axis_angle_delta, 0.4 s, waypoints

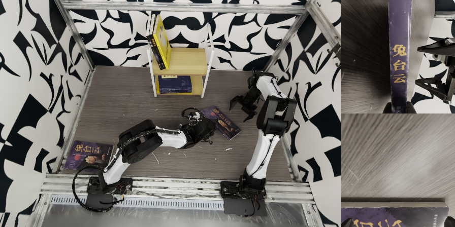R 382 -330 52, -22 22 -95, -73 -68 1, 90. L 301 -187 73, 60 -64 -47, 31 -36 88, 12. Camera -125 38 904, 50 0 -86, 3 -100 2

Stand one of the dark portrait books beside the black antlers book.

right position: 0.3 -0.2 0.2; rotation: 0.06 -0.96 -0.28 0.7; gripper: 9.0
left position: 0.4 -0.4 2.6; rotation: -0.80 -0.60 0.06 3.9; gripper: 0.0
